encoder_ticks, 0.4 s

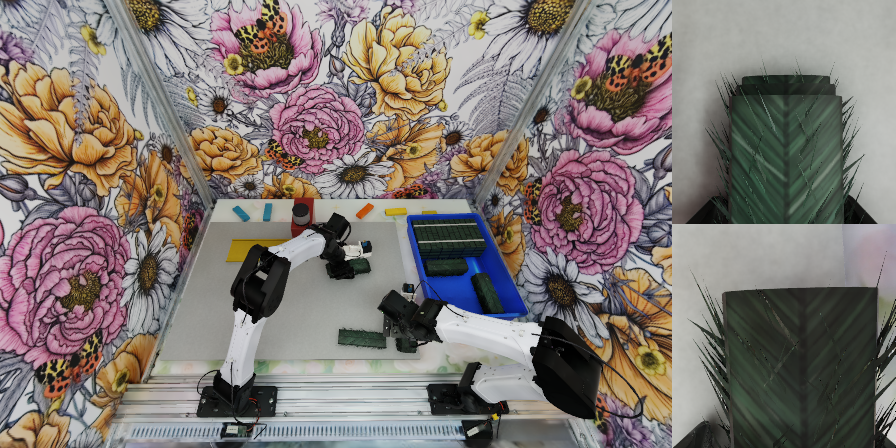R joints 51 76 38 -41 16 55, 183 -156 38, 34 -3 -94, -11 -99 0, 80. L joints -31 126 95 -40 20 44, 387 -2 38, 8 -45 -89, -98 -18 0, 67. Camera -134 51 885, 65 -1 -76, -1 -100 0
2626,2913,2482,1587,2233,2678,80,1696,3482,3128,1597,2278,2554,67

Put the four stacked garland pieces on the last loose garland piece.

2624,2922,2481,1584,2234,2679,76,1699,3484,3125,1594,2283,2559,64
